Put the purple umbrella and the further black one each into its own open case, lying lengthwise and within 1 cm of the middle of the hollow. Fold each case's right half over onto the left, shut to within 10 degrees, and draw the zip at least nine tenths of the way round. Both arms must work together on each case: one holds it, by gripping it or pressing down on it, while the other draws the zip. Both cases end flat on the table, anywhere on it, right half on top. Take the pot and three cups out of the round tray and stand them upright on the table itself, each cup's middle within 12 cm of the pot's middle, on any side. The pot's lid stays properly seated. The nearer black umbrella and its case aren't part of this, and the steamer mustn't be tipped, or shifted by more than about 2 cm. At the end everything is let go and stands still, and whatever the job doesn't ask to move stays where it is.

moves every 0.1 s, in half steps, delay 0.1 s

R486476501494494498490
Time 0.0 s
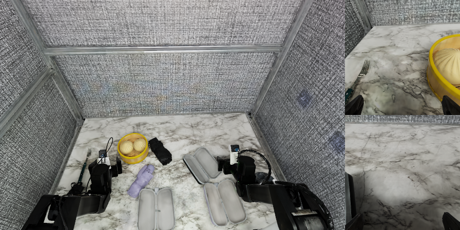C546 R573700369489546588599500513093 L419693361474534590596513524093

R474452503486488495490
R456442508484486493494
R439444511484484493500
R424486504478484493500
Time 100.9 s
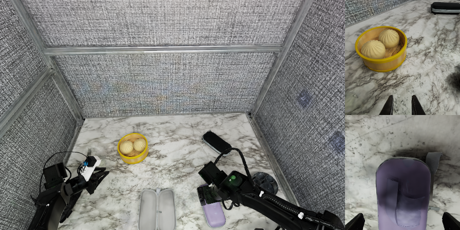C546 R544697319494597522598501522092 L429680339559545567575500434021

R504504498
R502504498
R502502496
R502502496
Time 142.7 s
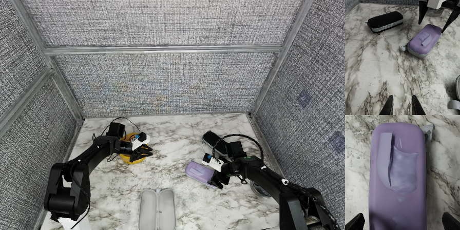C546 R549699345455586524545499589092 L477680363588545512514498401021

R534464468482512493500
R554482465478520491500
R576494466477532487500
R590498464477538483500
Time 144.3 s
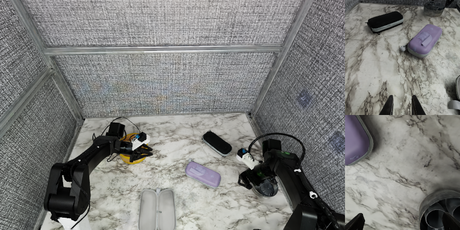C546 R587691335482597517585507552092 L477680363588545512514498401021

R568506469477530485500
R572506467477532485500
R568506467477530487500
R570506467477530487500
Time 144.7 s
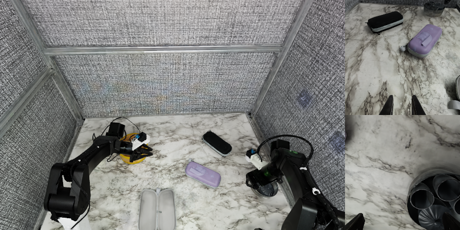C546 R597692333489599512592506538092 L477680363588545512514498401021

R551504472481520489500
R539504474483516489500
R535502476484516491500
R537504476484518491500
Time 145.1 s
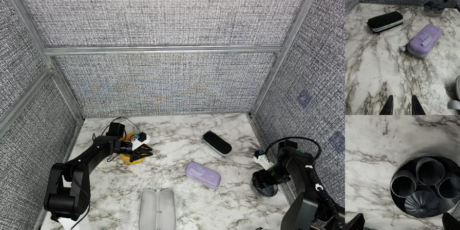C546 R604692331494599508596504528092 L477680363588545512514498401021

R535504478484516491500
R531504477484514493500
R527502479486512493500
R527502479486512493500
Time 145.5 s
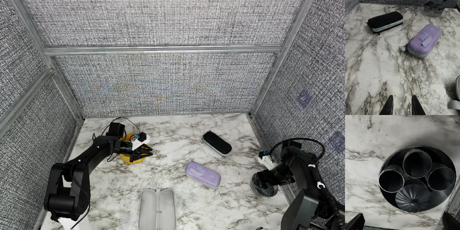C546 R609692329496600505598503521092 L477680363588545512514498401021

R525502479486512493500
R523502481486510495500
R517502481488508495500
R511502483488506495500
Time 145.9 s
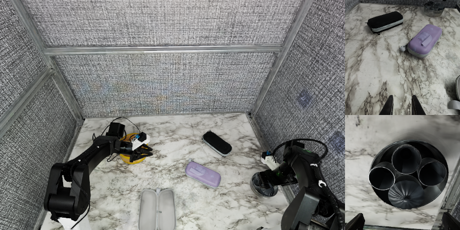C546 R611692329498600503599502517092 L477680363588545512514498401021

R507502482490504498500
R507502484490504498500
R507502484490502498500
R507502486492502498500
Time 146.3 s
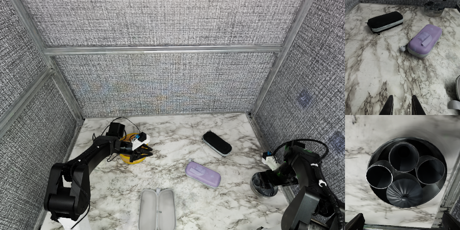C546 R612693328498600502599501516092 L477680363588545512514498401021

R504500490494502498500
R502500494
hold
hold
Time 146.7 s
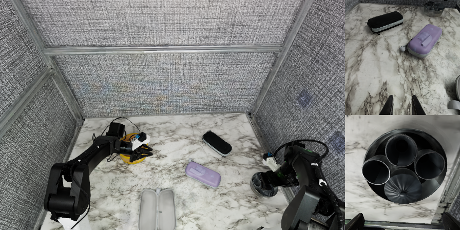C546 R613693327500600499599501515092 L477680363588545512514498401021

hold
hold
R498512506500500500474
R498524508502500500474
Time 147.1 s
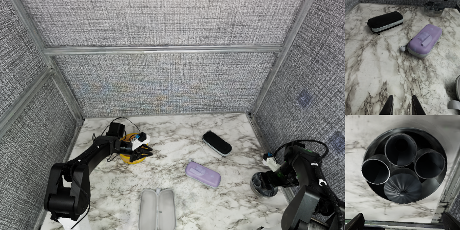C546 R613693326500600498599501515087 L477680363588545512514498401021

R500536510502500500486
R498544510
R496538506
R496526504
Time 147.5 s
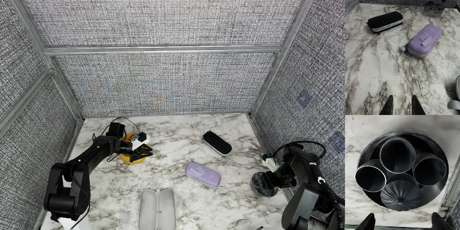C546 R613696327500600498599501514067 L477680363588545512514498401021

R496528504
R494538502
R492536500
R494536500
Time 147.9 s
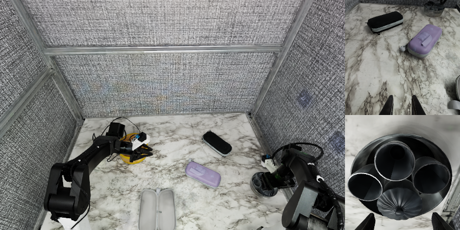C546 R614700328500600499599500513067 L477680363588545512514498401021

R494532502
R494534502
R492528500
R494526500
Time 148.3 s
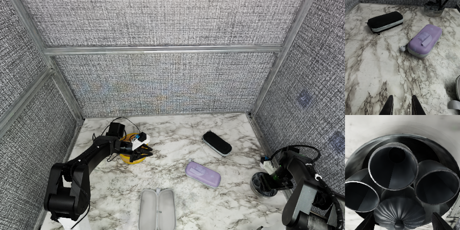C546 R614703328500600499599500513067 L477680363588545512514498401021

R492526500
R492530500
R492532498
R492526498
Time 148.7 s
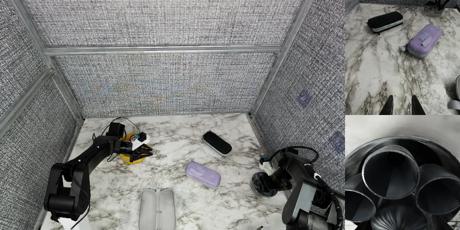C546 R614706328500600499599500513067 L477680363588545512514498401021

R492520498
R492514500
R492514498
R492514498
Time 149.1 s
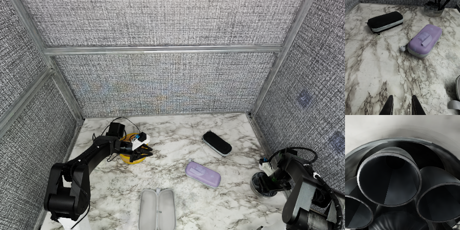C546 R614707328500600499599500513067 L477680363588545512514498401021

R492514498
R492512498
R492508498
R496502498
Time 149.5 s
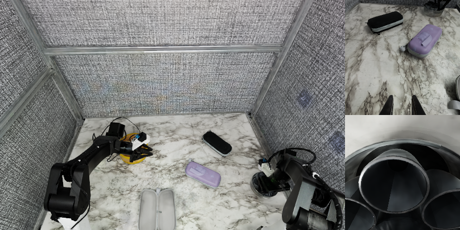C546 R613708328500600499599500513067 L477680363588545512514498401021

hold
hold
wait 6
R498500498500498502482
R498500498500498502482
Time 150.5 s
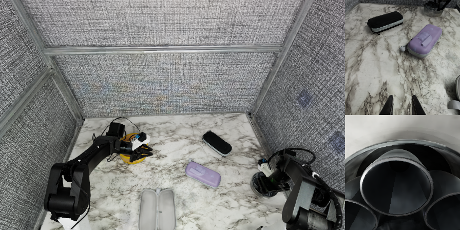C546 R613709328500600499599500514063 L477680363588545512514498401021

R498500500500500502490
R498500500500500502492
R498500500500500500492
R498500500500500500492
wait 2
R498484500
R498470500
R500440500
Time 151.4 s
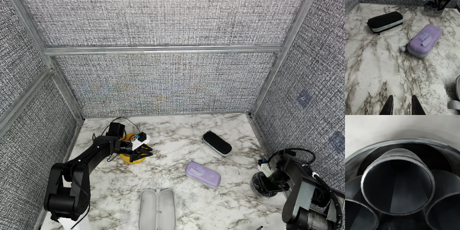C546 R613708327499600498599501514057 L477680363588545512514498401021

R504412504
R505400512506500496490
R504404510506500496490
R493430516502506498490
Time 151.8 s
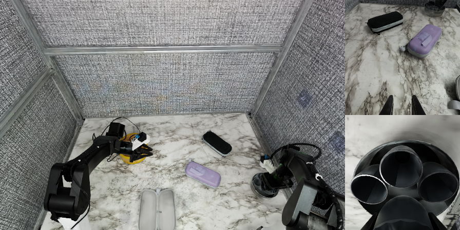C546 R613699328498600498599502514057 L477680363588545512514498401021

R487452523502510498490
R474470549502520498490
R469482569502530498490
R475490571502532496490
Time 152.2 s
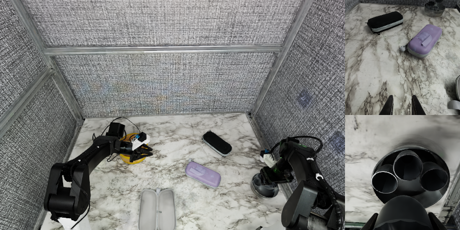C546 R609693332498600497599502511057 L477680363588545512514498401021

R474492577504536496490
R474490579506540494490
R470488591506542494490
R481488569506534494490
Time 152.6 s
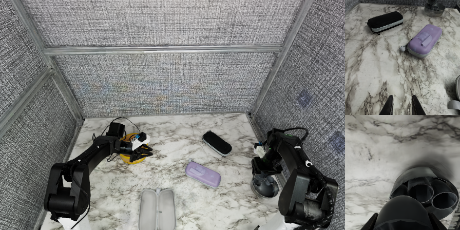C546 R603693343498600496600502498057 L477680363589545512514498401021

R481490569506536496490
R479492571506538496490
R483492567506532496490
R483506561506528496490
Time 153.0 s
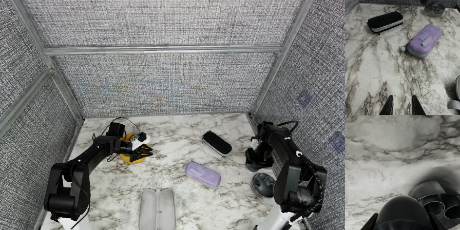C546 R598694352498600496599502484057 L477680363589545512514498401021

R488518549506526496490
R496534542506520494490
R500544538508514494490
R504540532510510494490
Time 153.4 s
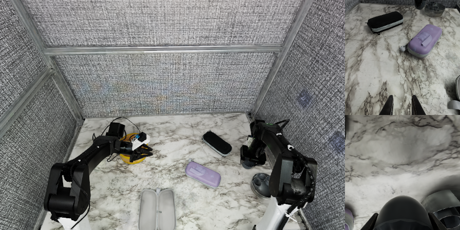C546 R595698357497600494597501475057 L477680363589545512514498401021

R507540524508508494490
R507536522508506494490
R507532522508504494490
R507526520508502494490
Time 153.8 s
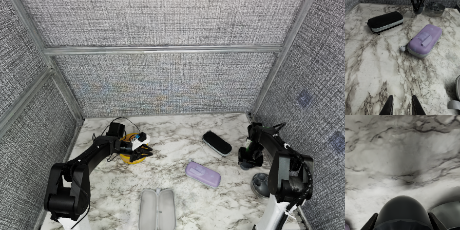C546 R595704358497600495596501472057 L477680363589545512514498401021

R507522520508502494490
R507516520508502494490
R507516518508502496490
R507518518506502496490
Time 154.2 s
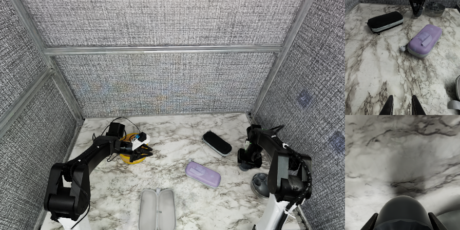C546 R595708358498600496596501472057 L477680363589545512514498401021

R505520516506502496490
R507516516506502496490
R507510514506502496490
R507504516506502496490
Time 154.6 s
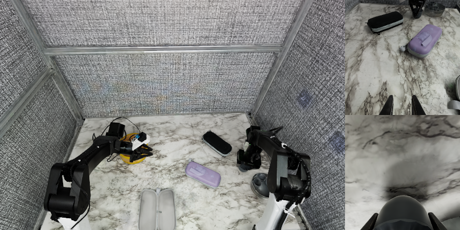C546 R595710358497600496596501472057 L477680363589545512514498401021

R507504516506502496490
R507504516506502496490
R505504514504502496490
R505504512504502496490
R505504512
R506504510
R504504510
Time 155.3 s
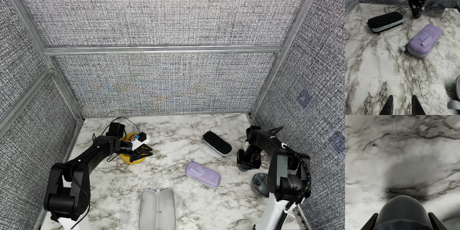C546 R595710359498600497596501471057 L477680363589545512514498401021

R504502506
hold
hold
hold
R500502500498500498518
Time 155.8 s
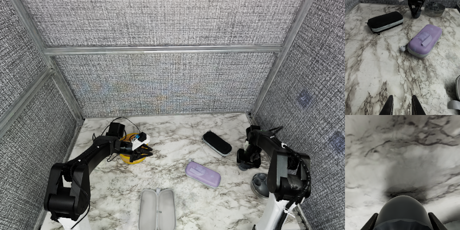C546 R595710360498600499596501471057 L477680363589545512514498401021

R500502498498500500518
R500500498498500500514
R498490492
R498486492
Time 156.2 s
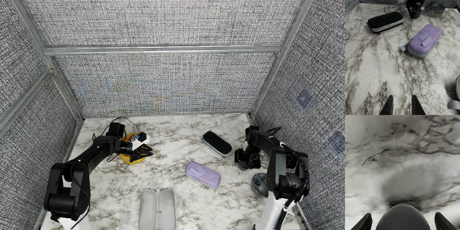C546 R596712361499600499596501471074 L477680363589545512514498401021

R498486492
R498460492
R498434496
R500408500
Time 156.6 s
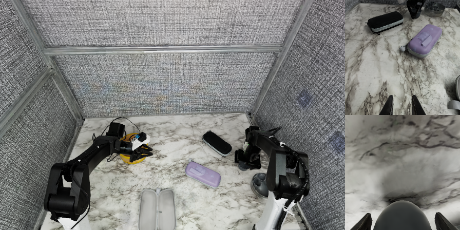C546 R596711360499600497596500471074 L477680363589545512514498401021

R500394502
R502406490
R503426476
R512452453
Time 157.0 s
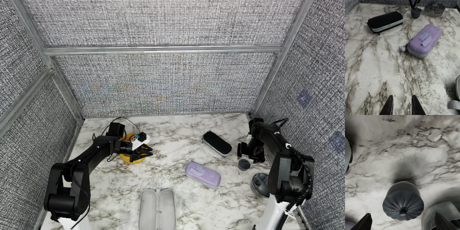C546 R596698362499600500596501471074 L477680363589545512514498401021

R521468437498502500500
R530478421
R536488410498504500500
R536494418
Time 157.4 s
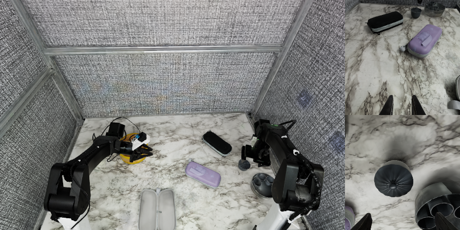C546 R598693353499600499595501469074 L477680363589545512514498401021

R525496447
R520498457
R518498463504498500500
R520500457
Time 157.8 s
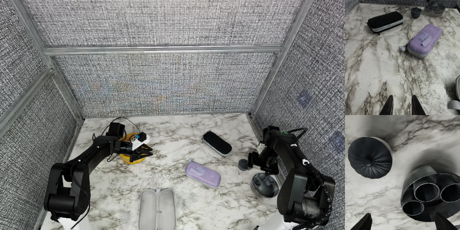C546 R602693343499600497595500468074 L477680363589545512514498401021

R520496465
R515496475
R511500481504498500500
R511500481
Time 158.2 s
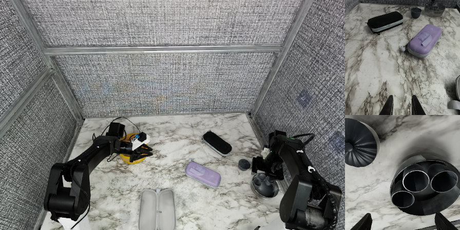C546 R604692338499600498595500467074 L477680363589545512514498401021

R511500481
R511498481
R509500480
R507500486
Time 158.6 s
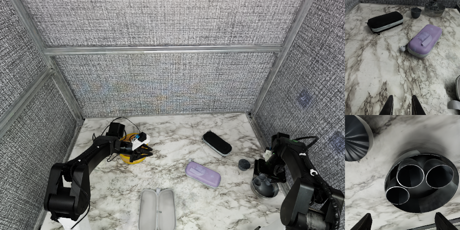C546 R605692335499600498594500467074 L477680363589545512514498401021

R504500490
R504500496
R504500496
R504500496
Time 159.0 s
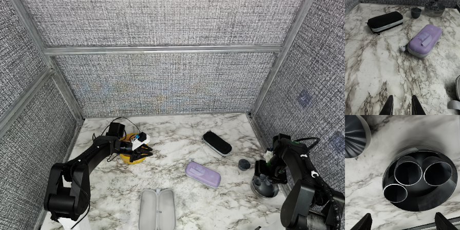C546 R606692334499600498595500468074 L477680363589545512514498401021

R504500496
hold
hold
hold
